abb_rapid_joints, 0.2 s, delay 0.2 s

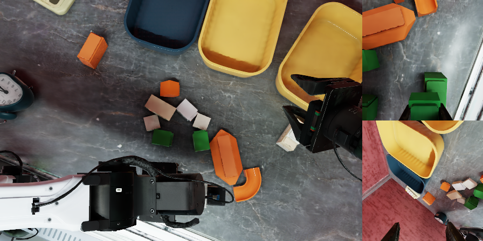R joints 18 83 75 -44 -27 92, 337 -115 226, 39 59 -71, -76 -23 -61, 49. L joints -67 85 54 -39 2 3, 118 7 80, 10 -33 -94, -95 -32 0, 31. Camera 154 22 743, 14 4 -99, 36 -93 2
T_ROB_R: MoveAbsJ [18.0,83.2,74.9,-43.5,-26.8,91.9], vmax, fine, tool0;
T_ROB_R: g_MoveTo 49.0;
T_ROB_L: MoveAbsJ [-67.3,84.7,54.1,-39.1,1.6,3.4], vmax, fine, tool0;
T_ROB_L: g_MoveTo 30.6;

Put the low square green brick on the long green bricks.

T_ROB_R: g_MoveTo 49.6;
T_ROB_L: MoveAbsJ [-68.5,83.4,52.0,-36.8,1.7,3.6], vmax, fine, tool0;
T_ROB_L: g_MoveTo 0.0;
